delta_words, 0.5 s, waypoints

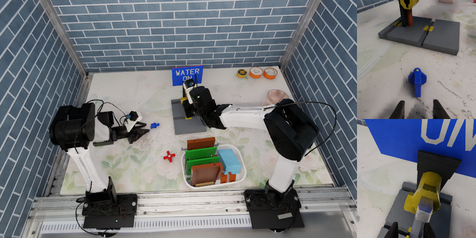R 26 704 581, -37 53 76, 90 -1 44, 28. L -175 808 511, 83 37 42, 45 0 -89, 35. Camera 836, -2 82 57, 100 2 0

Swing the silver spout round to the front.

R left 2 up 9 away 3 tipaway 1 tipleft 1 close 1 L up 4 near 2 tipaway 1 tipright 1 close 1
